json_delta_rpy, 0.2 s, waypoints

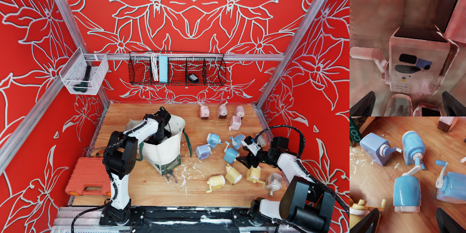R 274 -290 110, 50 57 -65, 75 -66 -1, 78. L 365 151 63, 13 -1 -99, -72 68 -10, 91. Camera -135 67 880, 65 0 -76, 0 -100 0

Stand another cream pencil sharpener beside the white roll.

{"right": {"position": {"x": 0.4, "y": 0.1, "z": -0.5}, "rotation": {"roll": 0.2, "pitch": 0.4, "yaw": -0.1}}, "left": {"position": {"x": -2.9, "y": -6.6, "z": -24.5}, "rotation": {"roll": -0.1, "pitch": 0.8, "yaw": 1.1}, "grip": 1.00}}
